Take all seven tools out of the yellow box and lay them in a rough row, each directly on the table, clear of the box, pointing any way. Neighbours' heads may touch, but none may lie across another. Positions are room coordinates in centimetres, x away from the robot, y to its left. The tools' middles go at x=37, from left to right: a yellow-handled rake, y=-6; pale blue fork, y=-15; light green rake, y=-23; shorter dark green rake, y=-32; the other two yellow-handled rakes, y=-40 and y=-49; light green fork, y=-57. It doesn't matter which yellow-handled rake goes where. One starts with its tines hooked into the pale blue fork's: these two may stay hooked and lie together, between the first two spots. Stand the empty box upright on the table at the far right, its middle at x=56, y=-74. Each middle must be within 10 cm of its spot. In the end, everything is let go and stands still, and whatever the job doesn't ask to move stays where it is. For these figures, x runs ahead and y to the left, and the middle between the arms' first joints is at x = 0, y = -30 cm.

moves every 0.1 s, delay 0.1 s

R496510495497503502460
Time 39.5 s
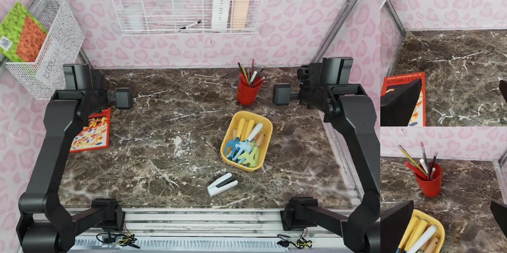C559 R581636363496562578600500504086 L432639363500565576600501499085

R493521490493506504460
R489533484488511506461
R486540480486513507482
R484547476484515508500
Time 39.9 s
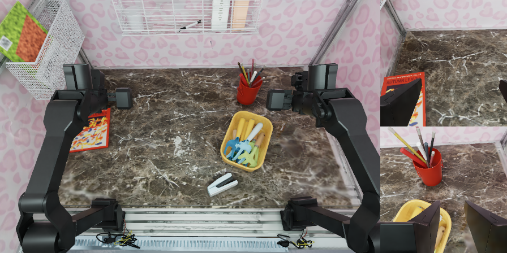C559 R578645358501571571600506493029 L432639363500565576600501499085

R482548476483516509500
R483549475482516509500
R482550475482516510500
R484547476483516509500
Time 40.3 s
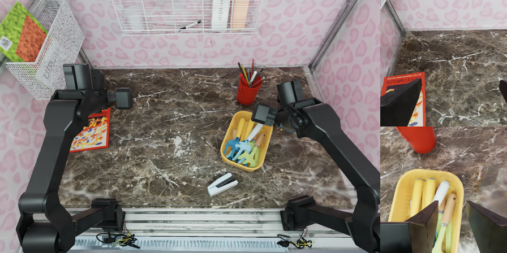C559 R571664348505586551594513469030 L432639363500565576600501499085

R483545477484515509500
R486536482487511507500
R489529486490509505500
R495514494495505503500
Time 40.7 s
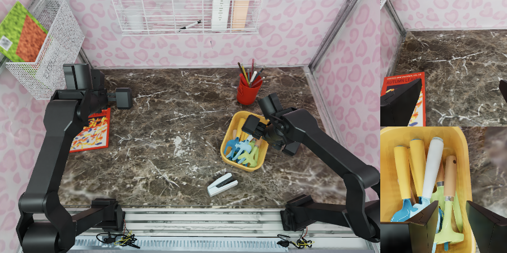C559 R565680340504595532585514450030 L432639363500565576600501499085

R498504498
hold
hold
hold
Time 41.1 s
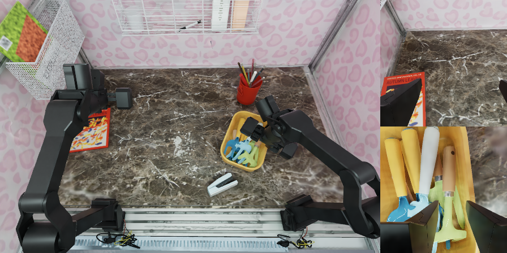C559 R564683339503596529583514446030 L432639363500565576600501499085

hold
R500511504
R500524508
R500526509
R500521507
R500517505
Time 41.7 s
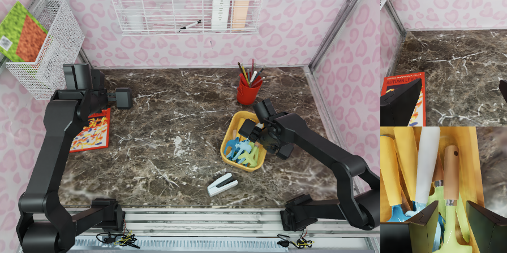C559 R564690342503595530583514446030 L432639363500565576600501499085

R500519503
R501520503
R501516505
R501511503
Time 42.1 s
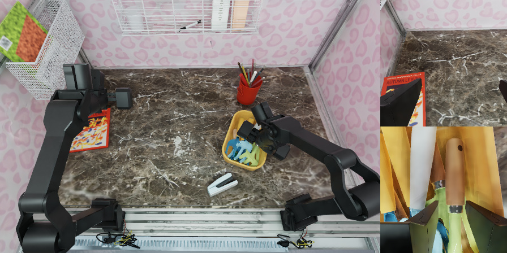C559 R564697344503596529583514447030 L432639363500565576600501499085

R501504500
hold
hold
R500501499500501500469
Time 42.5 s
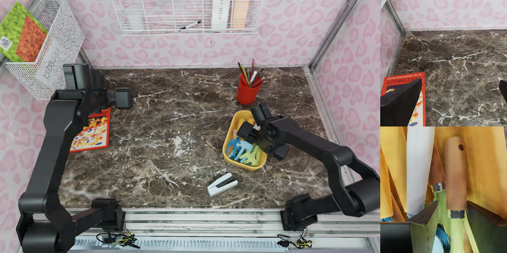C559 R564698344503595530583514447030 L432639363500565576600501499085

R500501499500500499469
R500500500501500500481
R500500500500500500483
R500500500500500500483
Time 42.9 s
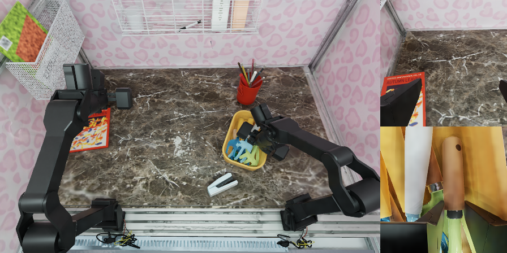C559 R564699344503595530583514446018 L432639363500565576600501499085

R500500500500500500483
R500492500
R500484500
R499477502
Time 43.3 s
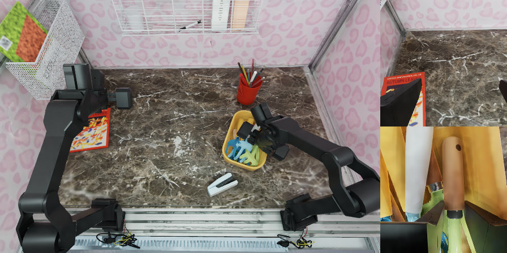C559 R564697344503596529583513446018 L432639363500565576600501499085

R499476501
R500471501
R500466501
R499468501
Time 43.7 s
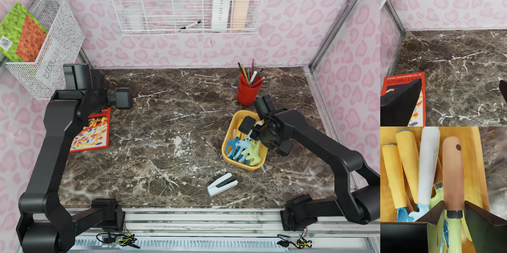C559 R564687344503596529583513446018 L432639363500565576600501499085

R500473500
R500485500
R500494500
hold
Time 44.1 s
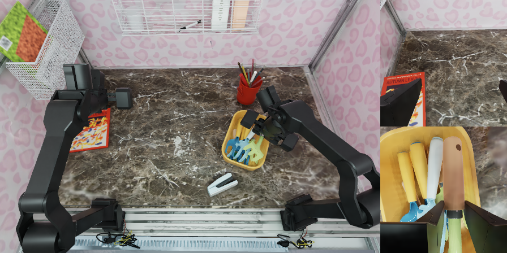C559 R564678344503596529583513446018 L432639363500565576600501499085

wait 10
R488500505500497500490
R475500508500493500490
R458499514501489500490
R449499517502487500490
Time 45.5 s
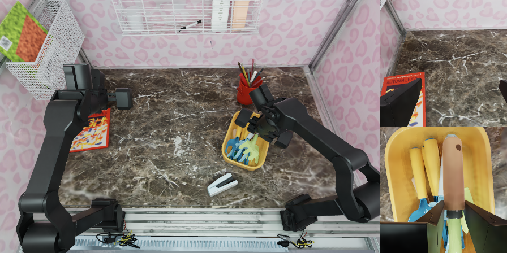C559 R557678346501595530587514452018 L432639363500565576600501499085

R442498519502485500490
R442499519501485500490
R441498520502485500490
R441499519502485499490
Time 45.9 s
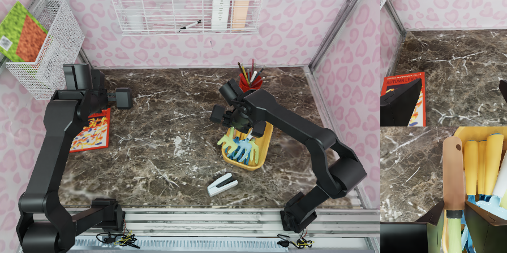C559 R535678354495595532594515471018 L432639363500565576600501499085

R441499519501484499490
R441498520501484499490
R442500520502485500490
R442503519502485500490
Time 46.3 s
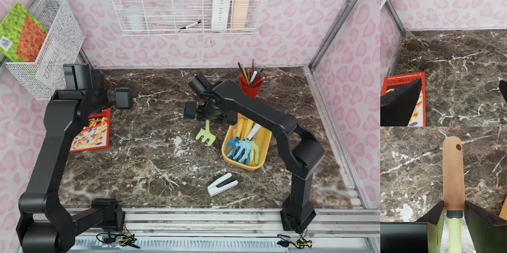C559 R511677363489594532599514492018 L432639363500565576600501499085

R453517515501488500490
R465529512501491500490
R483537506500496499490
R493535502
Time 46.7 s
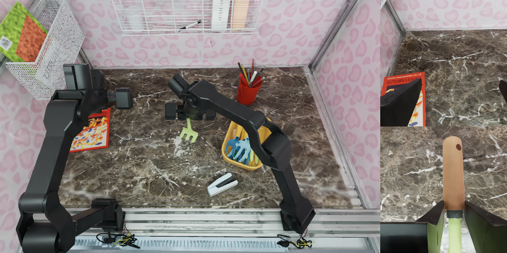C559 R494686368484594531599514507018 L432639363500565576600501499085

R499527501
R500519501
R500514500
R500515500
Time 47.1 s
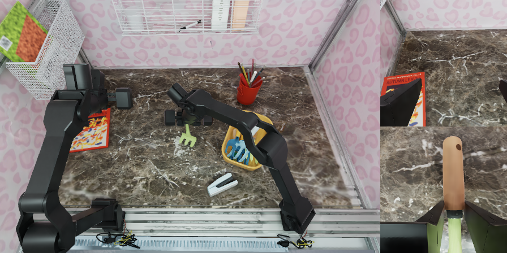C559 R493695369484594531599514508018 L432639363500565576600501499085

R500510500
R500503500
hold
hold
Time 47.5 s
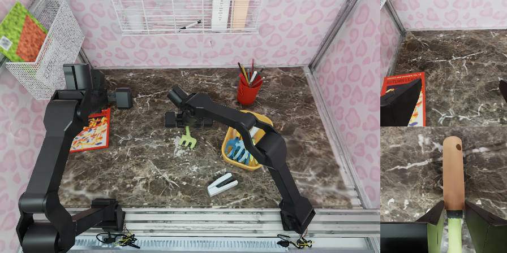C559 R493699369484594531599514508018 L432639363500565576600501499085

hold
R501501499500499500514
R500500500500500500511
R500500500500500500510
R499499500500500500495
hold
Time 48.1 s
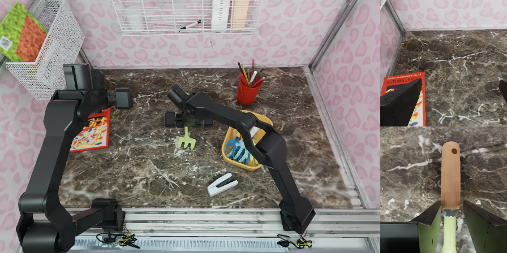C559 R493698369484594531599514508026 L432639363500565576600501499085

hold
hold
hold
R502486498
R503472495
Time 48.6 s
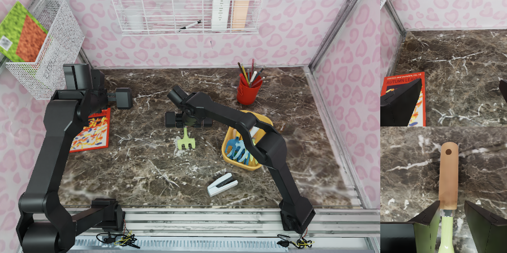C559 R493698369484594531599514508027 L432639363500565576600501499085

R514458490500504501500
R525450487501508502500
R544467482501514502500
R557486481502519502500
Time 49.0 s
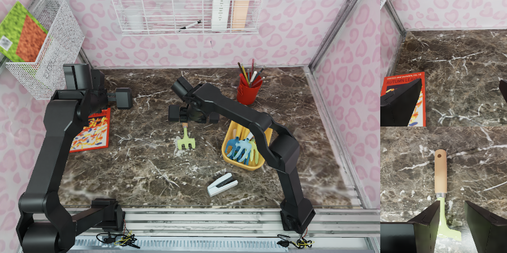C559 R500682364485593532599516501027 L432639363500565576600501499085

R565500481501522503500
R565500481502522504500
R565502480502523503500
R564502481502523503500
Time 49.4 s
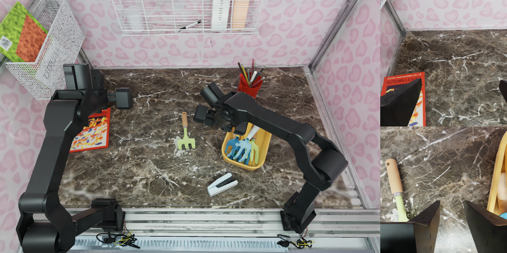C559 R526680356492592538594520472027 L432639363500565576600501499085

R563502481501522503500
R562501482502521503500
R550501485502517503500
R540501488501514502500
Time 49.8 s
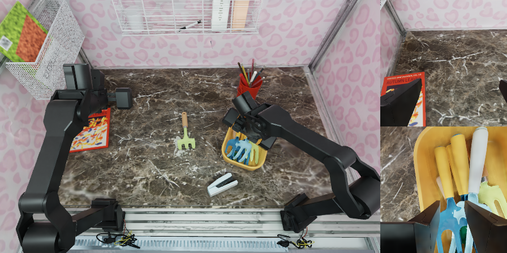C559 R550680348501591542581524446027 L432639363500565576600501499085

R521501493500507501500
R506500498
hold
hold
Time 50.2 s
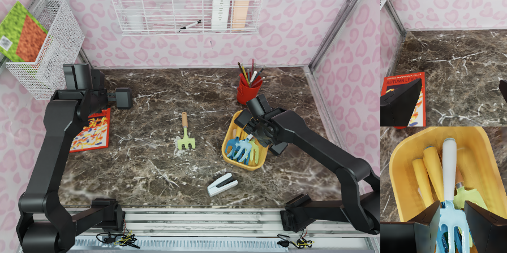C559 R558680346503591542575526439027 L432639363500565576600501499085

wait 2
R500511506
R501523511
R501525511
R500521509
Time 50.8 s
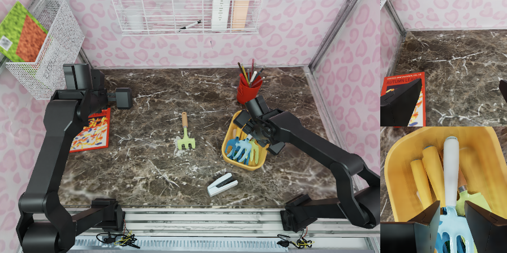C559 R558686349503590543575526439027 L432639363500565576600501499085

R500517507
R500517506
R500516507
R500516507
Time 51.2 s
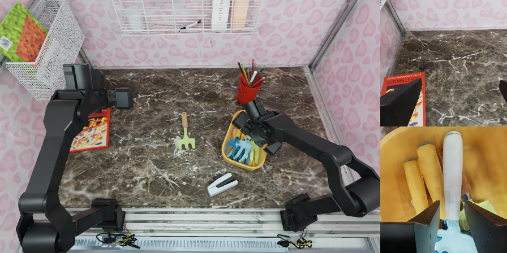C559 R558693352503590542575526439027 L432639363500565576600501499085

R501509504
R501503500
R501502498
R501503498
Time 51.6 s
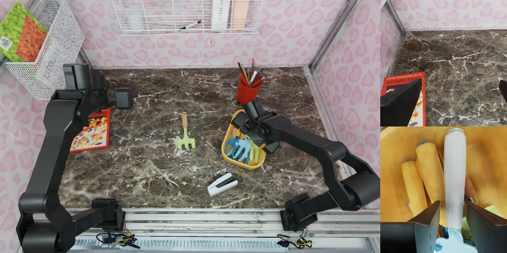C559 R558695354503590543575527439027 L432639363500565576600501499085

R501503498
R500502498
R500502499
R500502498
R501502499
hold
R501501498
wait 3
R501502499
hold
R500501499500500500472
R501500499500501500472
R502501499499501499484
R500501499499500499485
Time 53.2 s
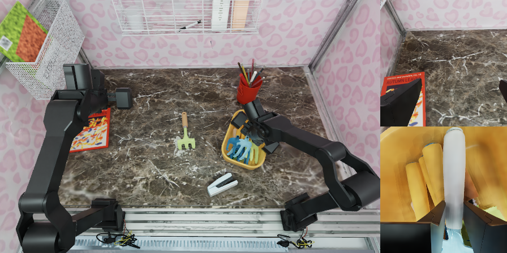C559 R557695354502590544575528440015 L432639363500565576600501499085

R500501499500500500485
R501501499500500500485
R501492499
R500483499
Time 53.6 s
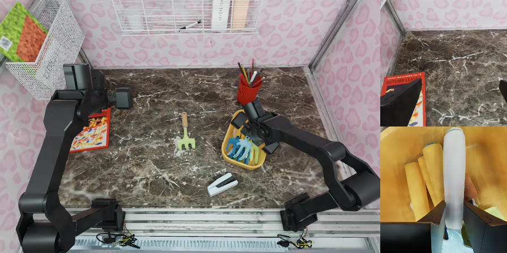C559 R558695354503590544575527439015 L432639363500565576600501499085

R500476500
R500471503
R500465502
R499460501
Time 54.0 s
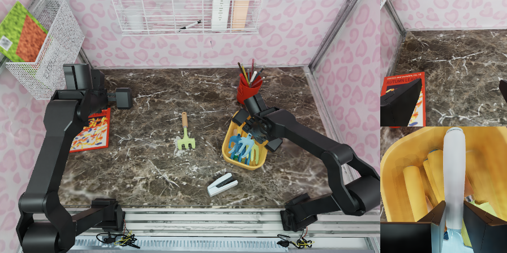C559 R558687353504591541575525439015 L432639363500565576600501499085

R500462501
R500467501
R500481501
R500492501
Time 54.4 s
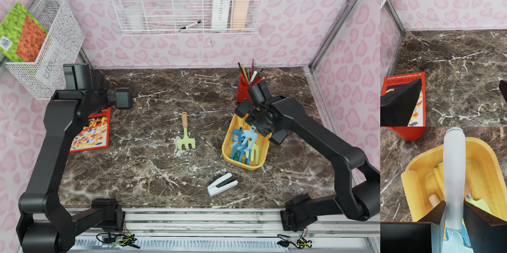C559 R558675353504591542575525439015 L432639363500565576600501499085

R500498501
R500497501
R500497501
R500497501
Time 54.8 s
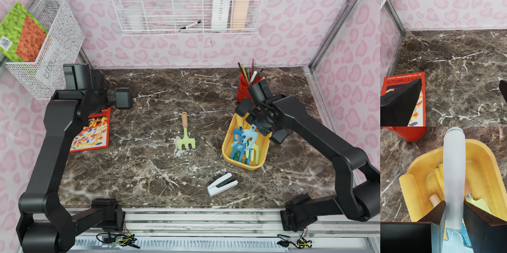C559 R558674353504591542575525439015 L432639363500565576600501499085

R500497501
R500498501
hold
hold
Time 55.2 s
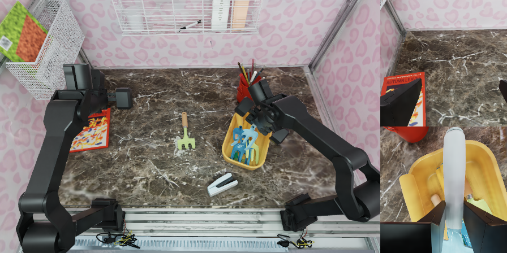C559 R558673353503591542575526439015 L432639363500565576600501499085

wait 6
R485500502501496500490
R471500504502492500490
R452500507503486500490
R441500509504483499490
R434499510504482500490
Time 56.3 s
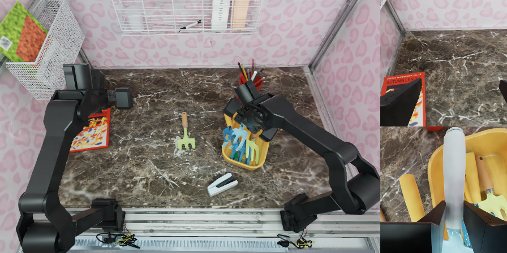C559 R544673355497589545583527451015 L432639363500565576600501499085

R434500509504482499490
R434500510504481499490
R433501509504480499490
R434500510504481499490
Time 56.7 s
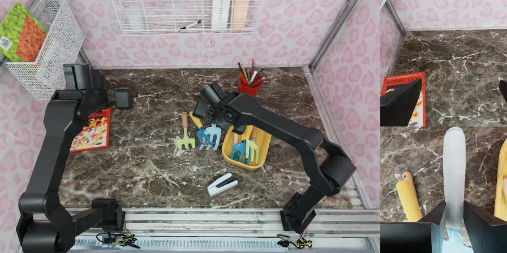C559 R518674359486587548593528476015 L432639363500565576600501499085

R433501509504481499490
R433500509504481499490
R433500509504481499490
R434503509504482500490
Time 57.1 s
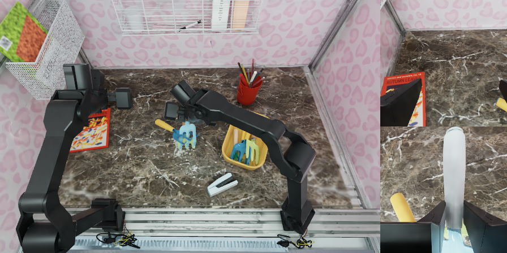C559 R491674363474585547596528503015 L432639363500565576600501499085

R435508509504483499490
R447520507502488499490
R458530506501491500490
R472537505500496500490
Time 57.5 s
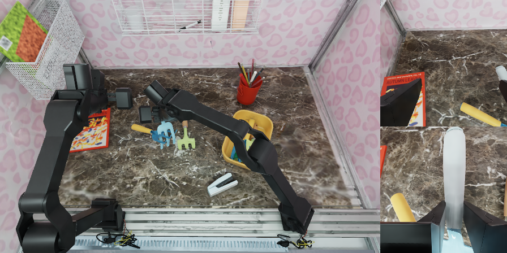C559 R467680367465583544593526524015 L432639363500565576600501499085

R479540504
R489531502
R493521501
R498516501
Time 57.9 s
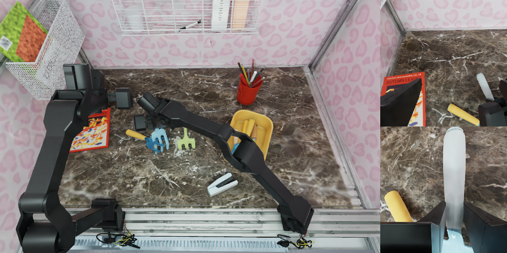C559 R460693368464583542593526527015 L432639363500565576600501499085

R500516501
R500511500
R500504501
hold
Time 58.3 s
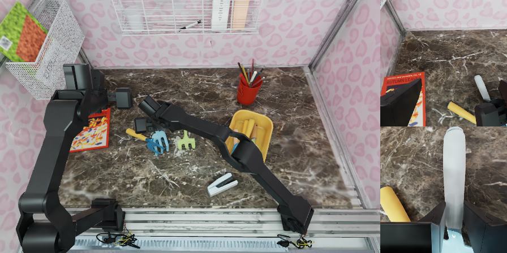C559 R460698368464583542592526527015 L432639363500565576600501499085

hold
R501502500
R501503500
hold
hold
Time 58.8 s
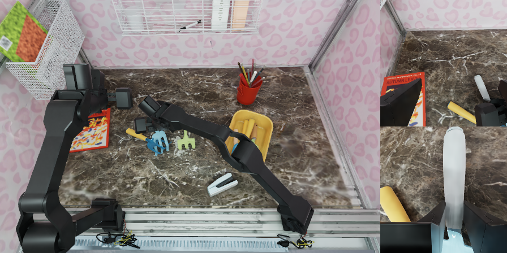C559 R460698368464583543593527527015 L432639363500565576600501499085

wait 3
R499500499500500500515
R499500500500500500515
R500499500500500500515
hold
